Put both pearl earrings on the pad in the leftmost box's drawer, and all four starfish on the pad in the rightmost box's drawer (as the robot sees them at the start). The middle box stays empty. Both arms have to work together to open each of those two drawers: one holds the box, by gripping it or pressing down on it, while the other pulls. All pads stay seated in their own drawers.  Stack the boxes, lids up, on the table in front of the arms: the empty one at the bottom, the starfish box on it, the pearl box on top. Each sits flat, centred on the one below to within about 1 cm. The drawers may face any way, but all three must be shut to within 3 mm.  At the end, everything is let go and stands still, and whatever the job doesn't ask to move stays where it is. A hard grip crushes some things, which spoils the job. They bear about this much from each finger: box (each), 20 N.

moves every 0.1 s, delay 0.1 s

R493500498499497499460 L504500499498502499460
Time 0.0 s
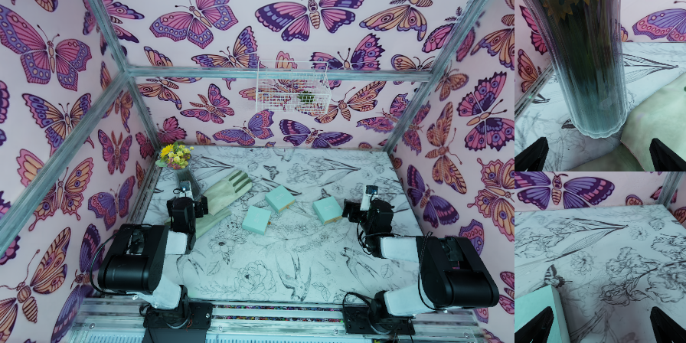C550 R597691376510544589599501488095 L432690380479539590598510518095

R486500496497493498460 L509500498496504497460
R471500492495486496460 L518499497492508494460
R458498489493479495475 L527496498490512491460
R448497487491474493484 L536496498487515488460
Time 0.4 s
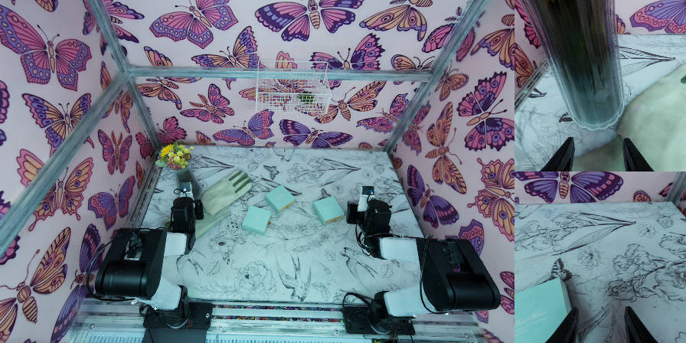C550 R590692374502548588600499498034 L435690379485545588599508513027

R444498485489471492500 L540500496484517487473
R443499485489470491500 L542505492481518486490
R443500483488469491500 L542507489479518486500
R443502481487469491500 L543506488479519485500
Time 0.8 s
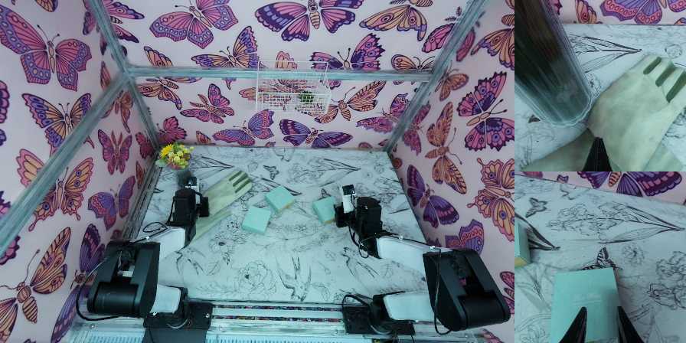C550 R572691371481557580596493528031 L446689378504558581600497497000

R443502480487469491500 L544504487480519485500
R444505475485468490500 L544503487480519485500
R445512469482466489500 L544504486480519485500
R448516465480466488500 L545506483478520485500
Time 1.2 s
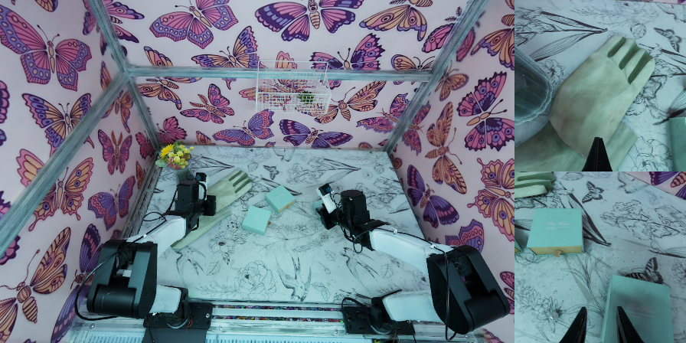C550 R553690367463567564581490558031 L457689376526570567597483481000

R449516463480465488500 L546507480476520484500
R450511466482466489500 L547505478476521483500
R450507470484467490500 L547503476476522483500
R451503476486471492500 L546501474476522483500
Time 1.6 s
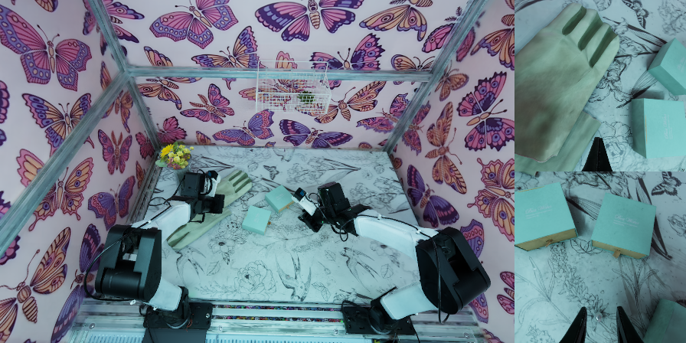C550 R536692360453580538556494582031 L469690372546577544589465470000

R452501480488473494500 L546499473477522483500
R462500485491479496500 L544497476478521483500
R471500488493484497500 L542495479479520484500
R485501489494490497500 L539495485482519485500
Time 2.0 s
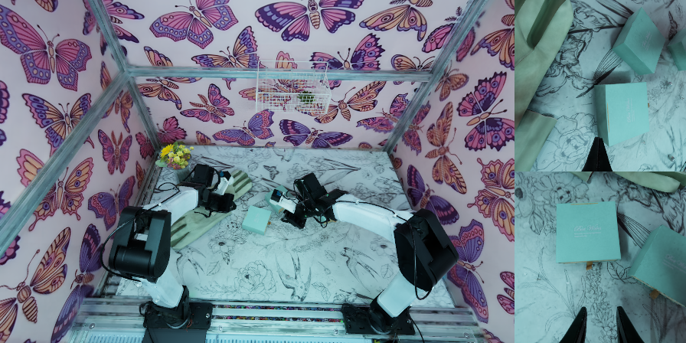C550 R521691359450584521536498593031 L482691368562576518576446464000

R493502491495494498500 L536494488484517486500
R498502492496496499500 L529495491488513489500
R499503493496497499500 L522496492491510491500
R498502494497497500500 L514496492494507494500
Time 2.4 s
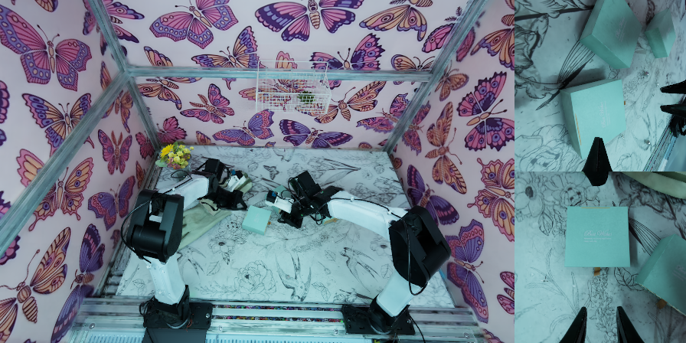C550 R520691358451585518533499594031 L490691367570572501567436462000

R498502495497498500500 L509496493495505495500
R498501496497498500500 L506496494496504496500
R498500497 L506496495497503497500
R499500498 L505497496497503497500
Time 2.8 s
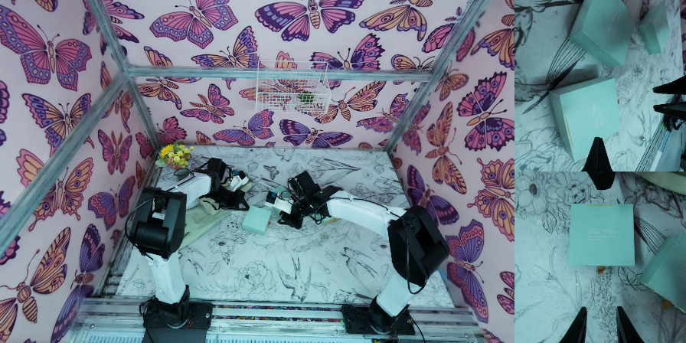C550 R520691357451586515532501595031 L491691367571571498565434462000

R499500499 L505497496498503497500
L504498497498502497500
L503498497
L502499498
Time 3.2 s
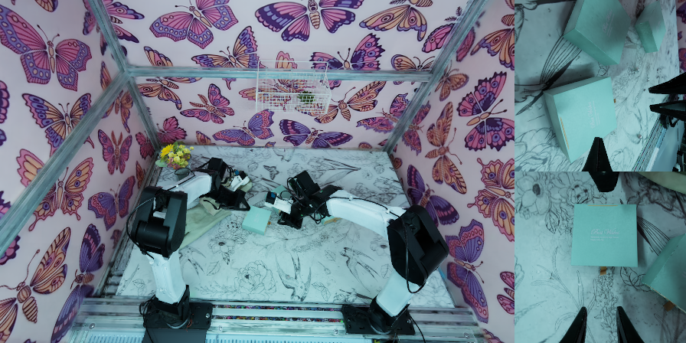C550 R520691356450586514531502595031 L492690366572569495563432462000

hold
hold
hold
hold
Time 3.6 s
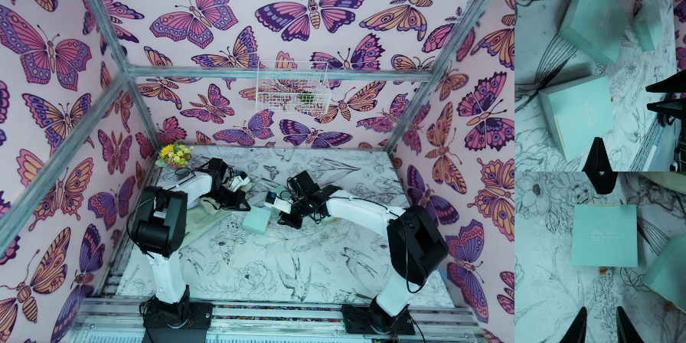C550 R520691356450586514531502595031 L492690365573569494562431462000

R496507502 L498508502
R492514503 L497515503
R486524505501501500500 L496522503
R482530508 L495525503
R485526508502503501500 L495524500
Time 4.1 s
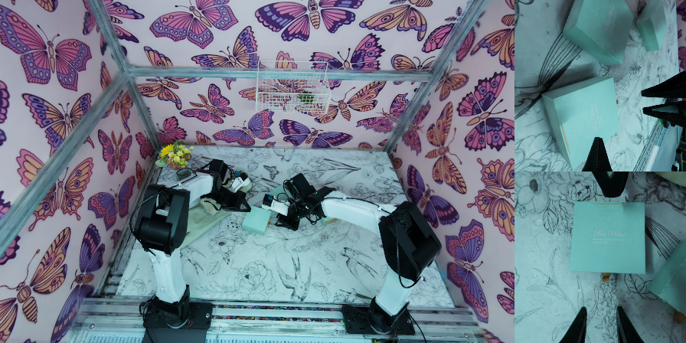C550 R516698356451586512529503596031 L493694366572569494562431461000

R490520509502504501500 L494522500
R494514509503504501500 L493519500
R496513508503504500500 L493517500
R496516505502503500500 L494513500
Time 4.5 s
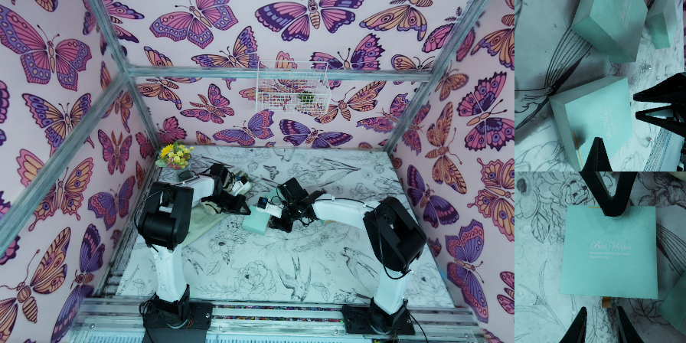C550 R512703358449585514530502595031 L492699366572569494562432461000

R497518504501503499500 L495509499
R500514503501503499500 L495506499
R502510502501503499500 L495506498
R503505502501503499500 L495506497
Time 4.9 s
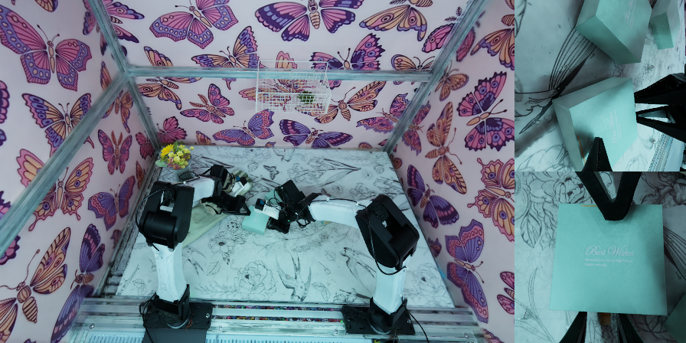C550 R511706359449585514530502595031 L492700367573569494561432460000

R504505501501503499500 L495506497
R504505500501503499500 L495506497
R504505500501503499500 L495506497
R504504500 L495506497499499503500
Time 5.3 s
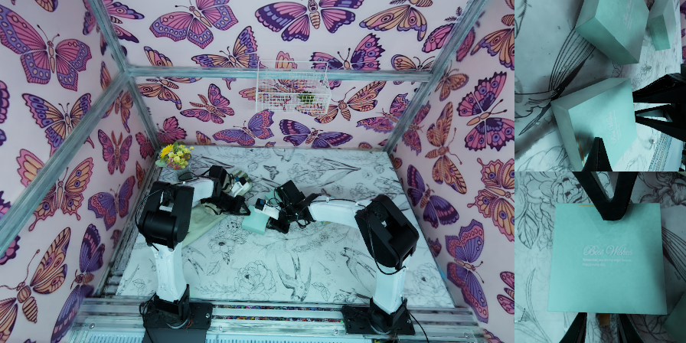C550 R511707359450585515531502595031 L492700367575566495559430460000

R503501501 L495505497499499504500
L495505497499499504500
L496505498499500504500
L496504498499500504500
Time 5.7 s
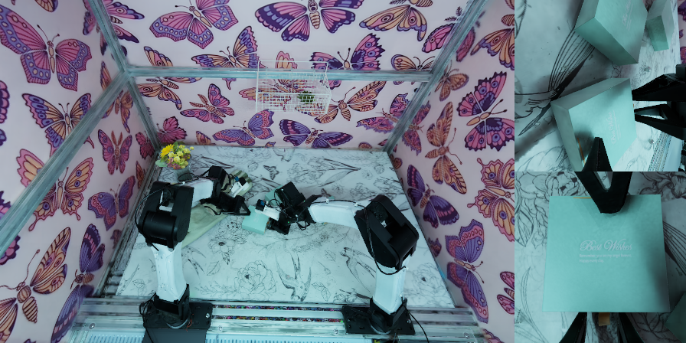C550 R511708359450585516533501595031 L492700367575566495559430460000

L496504498499500504500
L496504498499500504500
R500498500 L496504498499500504500
R500498500 L496504498499500504500
R500498500 L496504498499499504500
L496504498499499504500
R500498500 L496504498499499504500
R500498500 L496504498499499504500
L496504498499499504500
L496504498499499504500
L496504498499499504500
L496504498499499504500
L496504498499499504500
L496504498499499504500
L496504498499499504500
L496504498499499504500
L496504498499499504500
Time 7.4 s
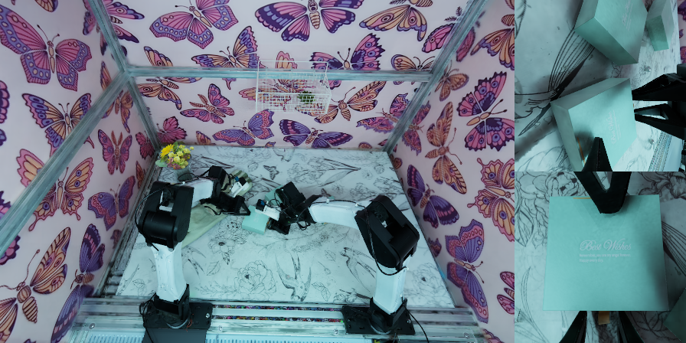C550 R511707359450585516533501595031 L492700367575566495559430460000

L496504498499499504500
R500500500499500500478 L496505498499499504500
R500500500499500500478 L495506498499499504500
R500500500499500500489 L495506498499499504500
L495506498499499504500
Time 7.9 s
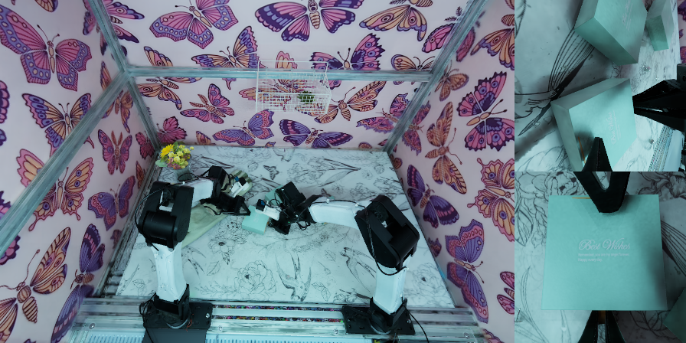C550 R512707359451585516533501594009 L492700367575566495559430460000

R503500498499498500500 L495506498499499504500
R508500497 L495506498499499504500
R513500494 L495506498499499504500
R517500493499497500500 L495506498499499504500
R518500493 L495506498499500504500
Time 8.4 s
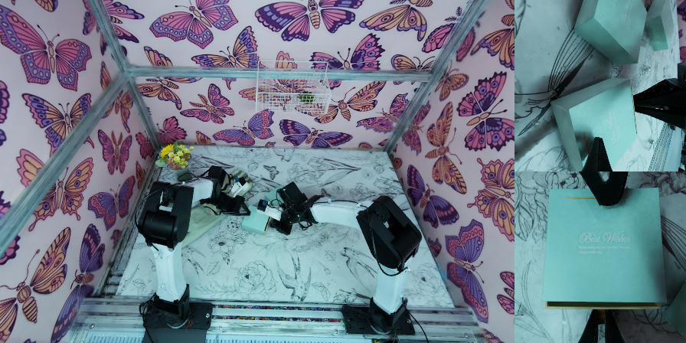C550 R515707358451586516533501595009 L492700367575566495559429460000

R517500493 L495507498499499504500
R518500493 L495506498499499504500
R518500493 L495506498499499504500
R516500494 L495506498499499504500
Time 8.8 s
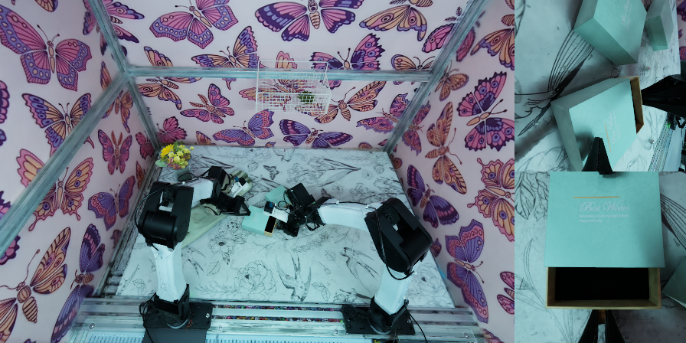C550 R521707356451586515532502595009 L492700367575565495558429460000

R515500494 L495506498499499504500
R509500496 L495506498499499504500
R504500498 L495506498499499504500
L495506498499499504500
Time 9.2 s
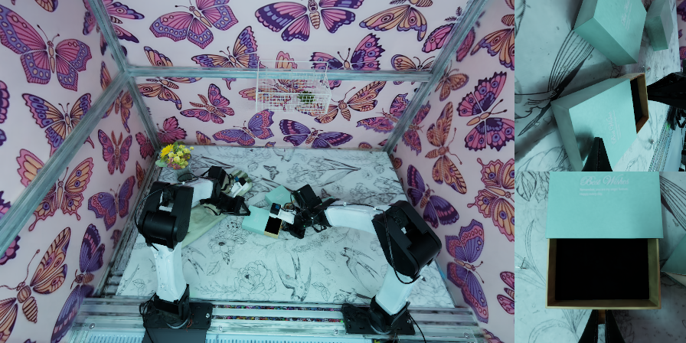C550 R524707355451586515532502595009 L492700367575565495558430460000

L495506498498499505500
L495506498498499505500
L495506498498499504500
L495506498498499504500
R498500499 L495506498498499504500
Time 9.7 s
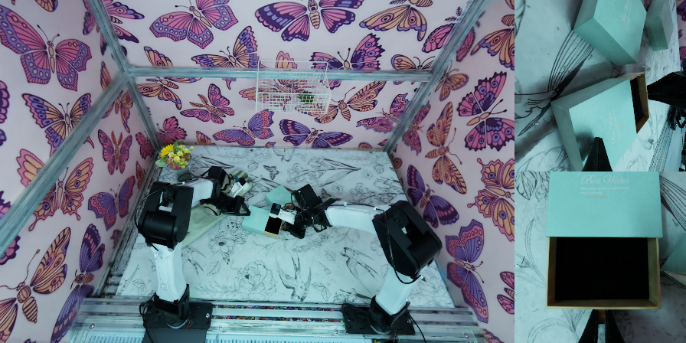C550 R525707355451586515531502595009 L492700367575565495558430460000

R498500499 L495506498498499505500
R498500499 L495506498498499505500
R498500499 L495506498498499504500
R498500499 L495506498498499504500
R498500499 L495506498498499504500
L495506498498499505500
R499500499500500501516 L495506498498499505500
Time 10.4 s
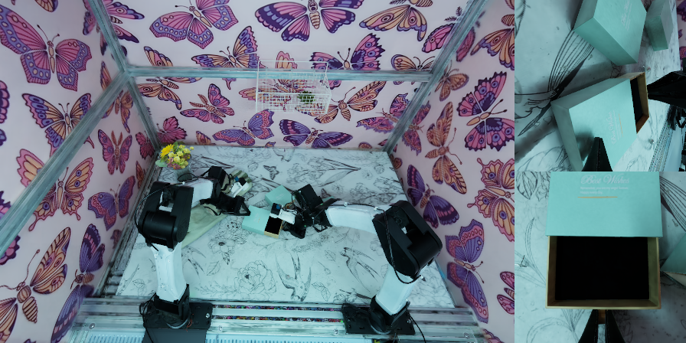C550 R525707355451586515531502595009 L492700367575565495558430460000

R499500500500500501516 L495506498499499504500
R501500501500501499509 L495506498498499504500
R502501502 L495506498498499505500
R503501503501502498500 L495506498498499505500
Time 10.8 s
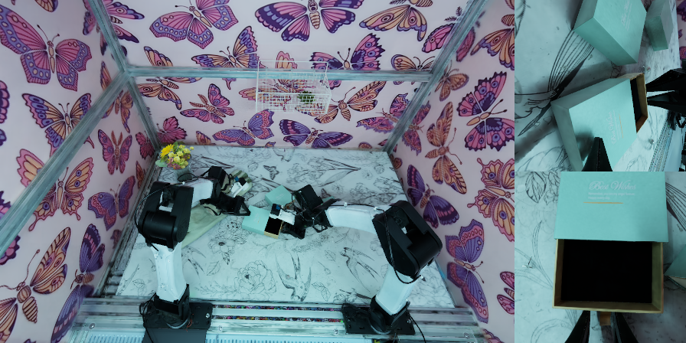C550 R524707354448585513529503596024 L492700367575565495558430460000

R503501503501502498500 L495506498498499504500
R508497502501502498500 L495506498498499504500
R513493500 L495506498498499504500
R516483498 L495506498498499505500
R518475497 L495506498498499504500
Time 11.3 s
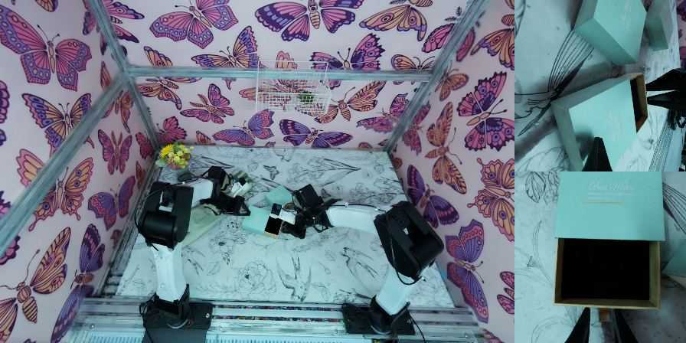C550 R525705354449585514530502596024 L492700367575565495558430460000

R520471497497507496500 L495506498498499504500
R520469497494512493500 L495506498498499505500
R520476501490520490508 L495506498498499505500
R522484503487527487508 L495506498498499504500
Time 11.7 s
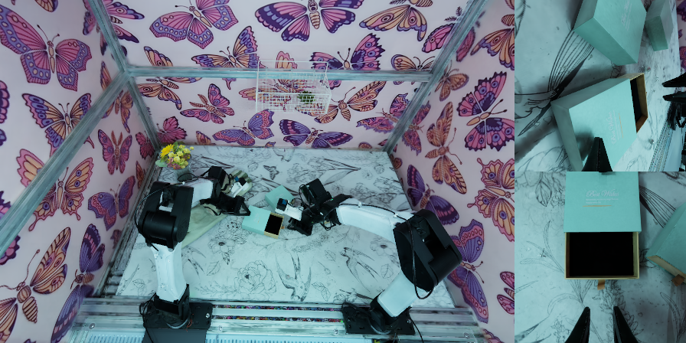C550 R530694354452586517537502593028 L492700367575565495558430460000

R528497499482535483505 L495506498498499504500
R534505494479541479500 L495506498498499505500
R535508493478543478500 L495506498498499505500
R533512491478543477500 L495506498498499504500
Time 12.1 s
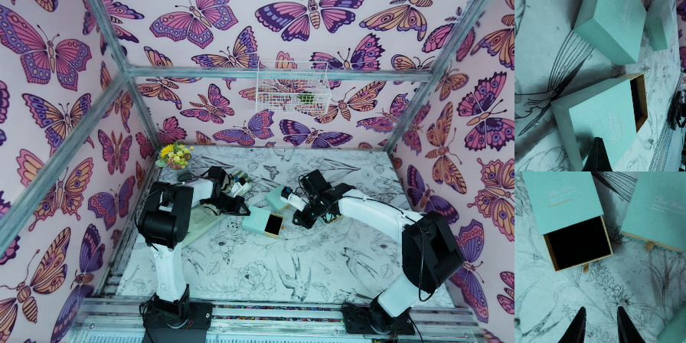C550 R536691356470594516567508574032 L492700367575565495558430460000

R529512493479540479500 L495506498498499504500
R525510496482538480500 L495506498498499504500
R520509501486532484500 L495506498498499504500
R516510505489528486500 L495506498498499505500
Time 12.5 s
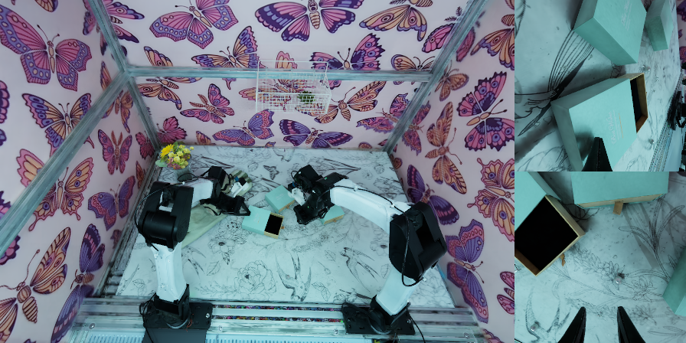C550 R541692356488599507589508545032 L492700367575565495558430460000

R514514503491520488500 L495506498498499505500
R512517500492515490500 L495506498498499504500
R511514497493509492500 L495506498498499504500
R510510498495506493500 L495506498498499505500
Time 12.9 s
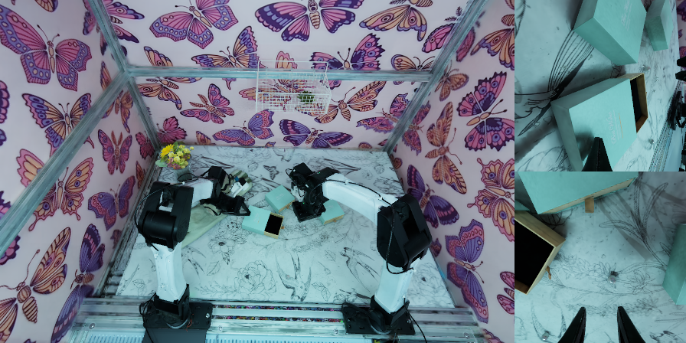C550 R542695357494600502595505530032 L492700367575565495558430460000

R508506500497504495500 L495506498498499505500
R507505501498503495500 L495506498498499504500
R507505501498502495500 L495506498498499504500
R507505501498502495500 L495506498498499505500
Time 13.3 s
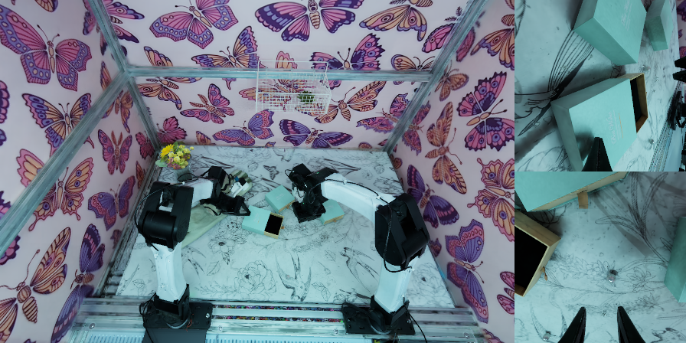C550 R542695357496600501596504528032 L492700367575565495558430460000

R507505500498502496500 L495506498498499505500
R505504499498501497500 L495506498498499504500
R503502499 L495506498498499504500
L495506498498499505500
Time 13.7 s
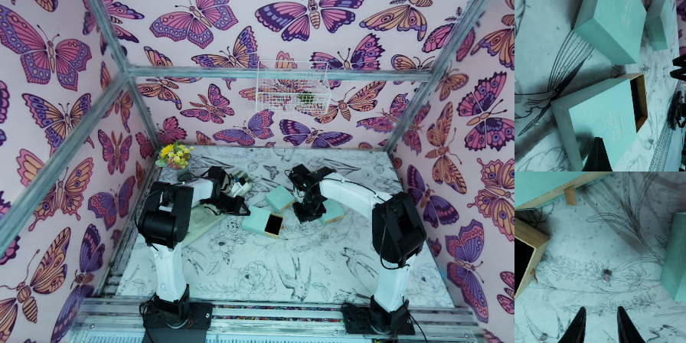C550 R544697357499600499596501527032 L492700367575565495558430460000

L495506498498499505500
L495506498498499504500
L495506498498499504500
R500505501 L495506498498499505500
R501511502 L495506498498499505500
R501519502 L495506498498499504500
R502526501 L495506498498499505500
